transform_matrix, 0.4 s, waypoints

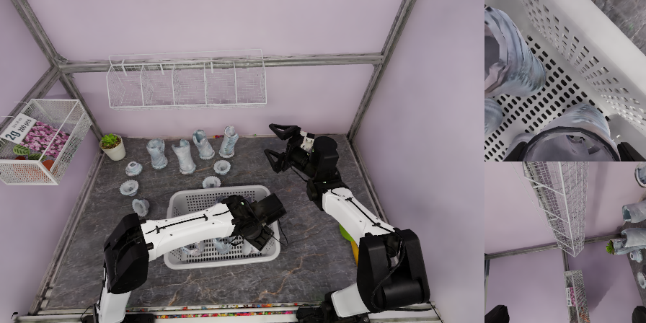R 433 -147 314, 74 68 -3, -14 11 -98, 88. L 234 -91 113, 32 -14 -94, -65 -75 -11, 61. Camera -116 -50 876, 64 -1 -77, -3 -100 -1
right matrix: 0.663 -0.143 0.735 0.433 -0.728 0.107 0.677 -0.147 -0.176 -0.984 -0.033 0.314; gripper: 0.088
left matrix: 0.686 -0.653 0.322 0.234 -0.646 -0.750 -0.143 -0.091 0.335 -0.110 -0.936 0.113; gripper: 0.061

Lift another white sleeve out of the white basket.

right matrix: 0.663 -0.143 0.734 0.433 -0.727 0.107 0.678 -0.147 -0.176 -0.984 -0.033 0.314; gripper: 0.089
left matrix: 0.688 -0.656 0.309 0.227 -0.663 -0.742 -0.099 -0.086 0.295 -0.136 -0.946 0.148; gripper: 0.019
